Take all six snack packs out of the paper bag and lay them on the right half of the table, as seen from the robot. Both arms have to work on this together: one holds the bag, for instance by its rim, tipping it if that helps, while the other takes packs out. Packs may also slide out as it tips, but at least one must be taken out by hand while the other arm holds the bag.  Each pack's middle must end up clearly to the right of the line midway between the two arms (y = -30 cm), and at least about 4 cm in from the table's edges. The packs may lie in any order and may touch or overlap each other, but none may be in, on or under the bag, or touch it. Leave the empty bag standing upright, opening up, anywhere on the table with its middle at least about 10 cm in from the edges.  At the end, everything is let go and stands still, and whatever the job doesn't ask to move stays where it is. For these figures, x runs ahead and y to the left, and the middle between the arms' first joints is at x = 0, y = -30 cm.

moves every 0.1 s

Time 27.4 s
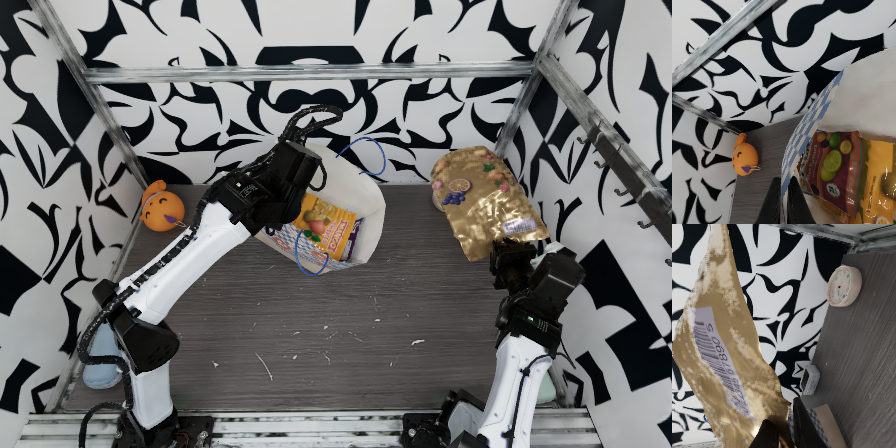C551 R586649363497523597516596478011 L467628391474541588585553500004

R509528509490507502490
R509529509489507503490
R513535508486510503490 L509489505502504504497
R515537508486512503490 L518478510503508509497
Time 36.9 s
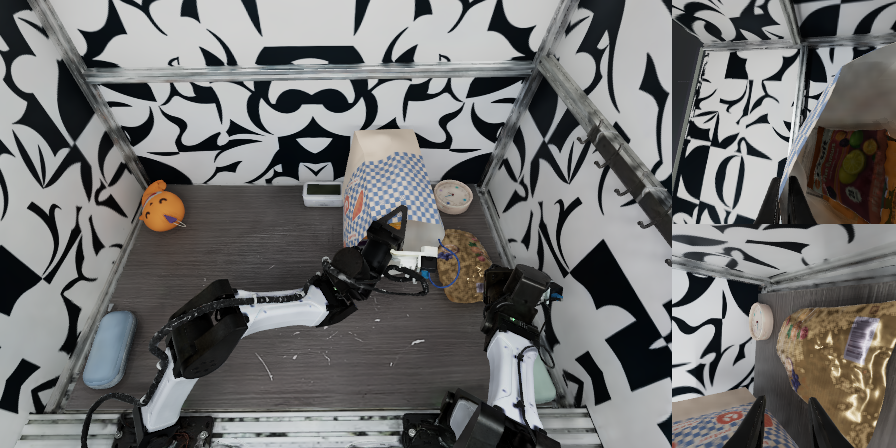C551 R596679359524551582513582445032 L537638373553468579513595529004

R502468490498498493500 L504492479511503499496
R501482492498498495500 L506496477512504500496
R498500493495498499500 L507501476513504500496
R498505494495499500500 L507504475514504501496
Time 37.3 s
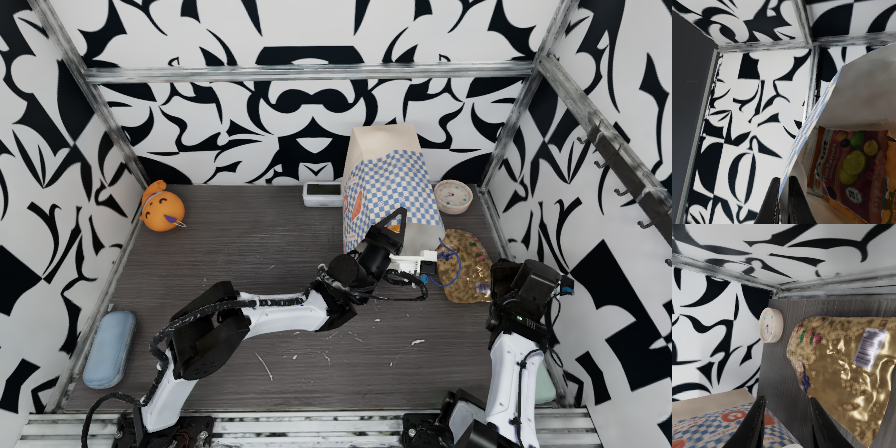C551 R597672358526549583517582446032 L536636370552462577515592535004

R499502496496499500500 L509507474514505502496
R499500497 L511511475515505503496
R500498498 L513516475515505504496
R500497499 L515520477515506505496
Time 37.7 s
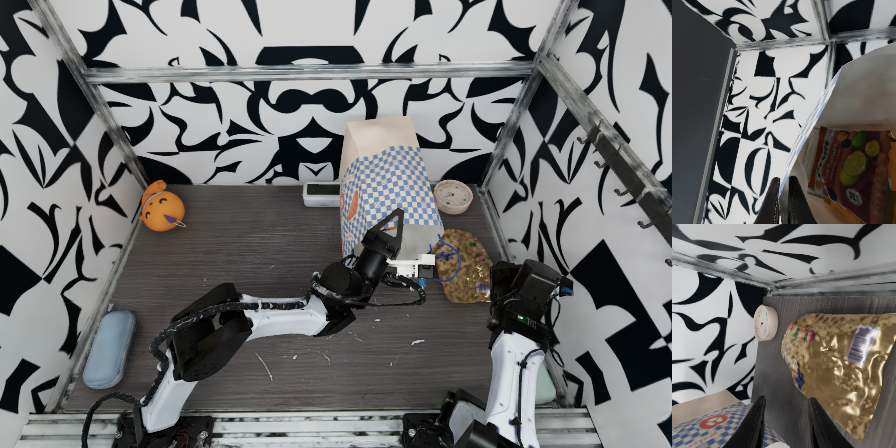C551 R597673357525552582517580443032 L534632367548453574518588544005

R501498499 L519527479515507506496
R500498500 L522534485515507508496
L524539491515508509496
R500498501 L521538500514509508496
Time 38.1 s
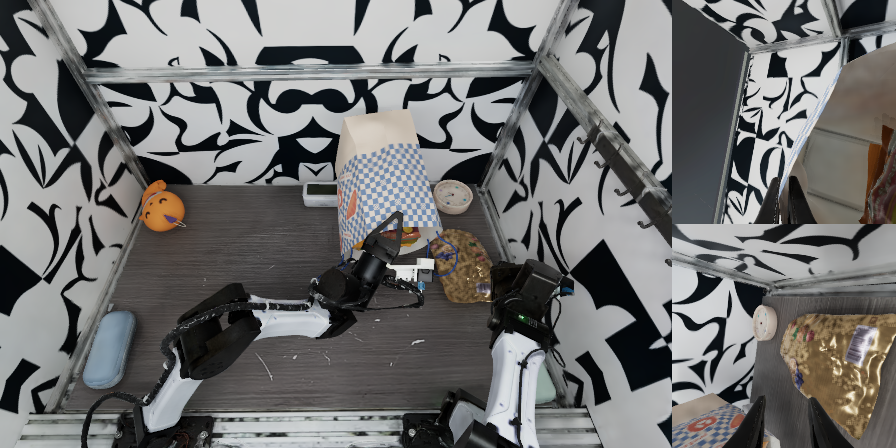C551 R597673357525552581518580443032 L534634366549448570514584553005

L518534505513509505496
L513524510512509501496
L508520512512507498496
L507520513511507497496
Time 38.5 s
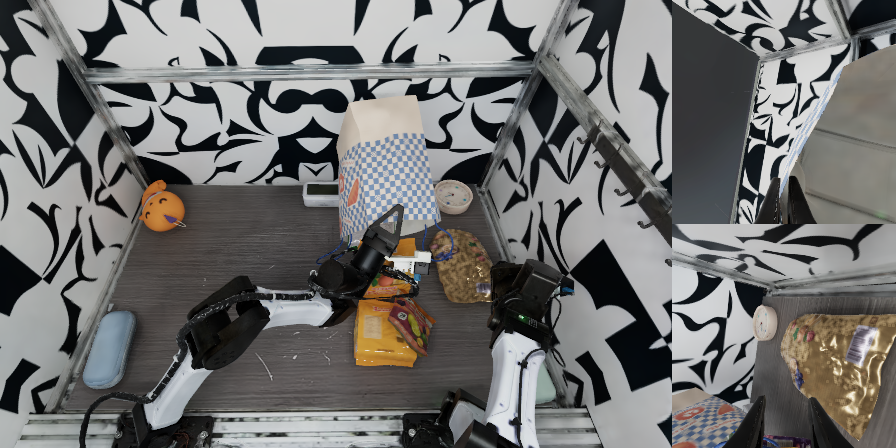C551 R597673357525552581518580443032 L534630370549438561516575564004

L510532514507507500497
L518555519500506505497
L526575519493506510497
L531584519489506513497
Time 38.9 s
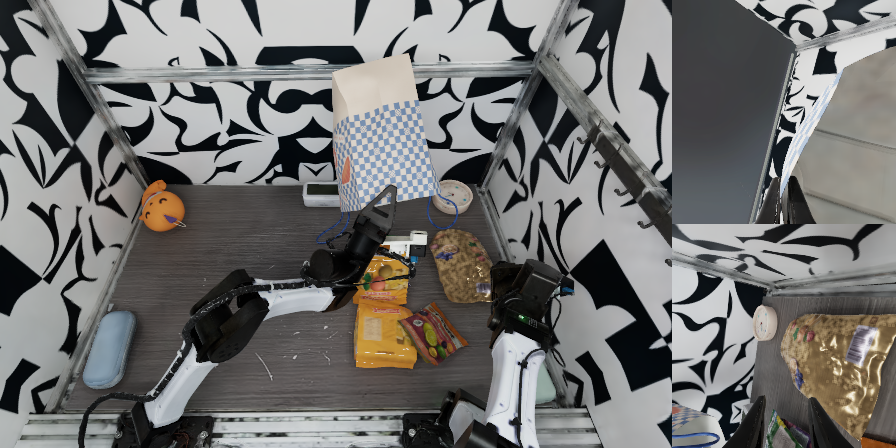C551 R597673357525552581518580443032 L530620371543425550523563574004

L531585518487505513497
L529582517487505513497
L529581517487505512497
L528581518487505512497
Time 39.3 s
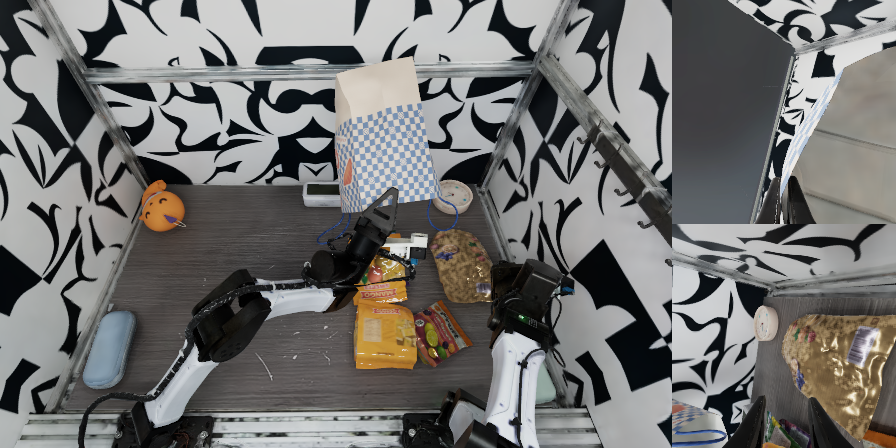C551 R597673357525552582518580443032 L531622371545426550523563574004

L527578517487504512497
L523567515488503511497
L517551512491502509497
L512533512494501506497
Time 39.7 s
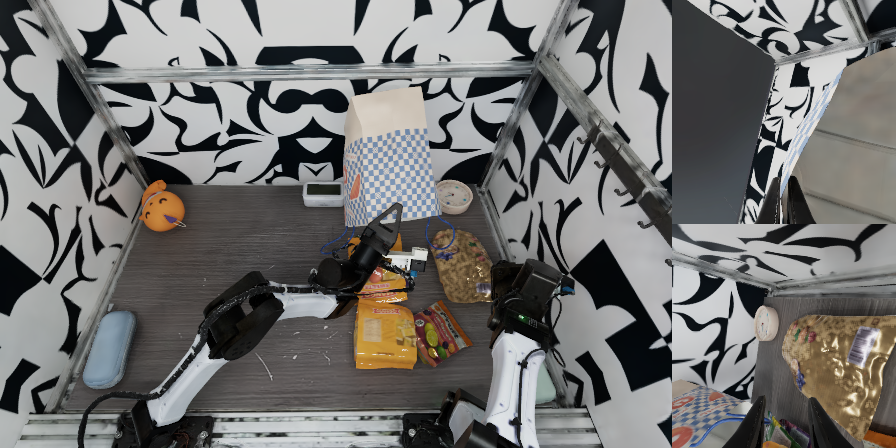C551 R597673357526552582518580443032 L535636374551433553521570568004

L508519513497500505497
L505508513499499503497
L504500514
L504497514
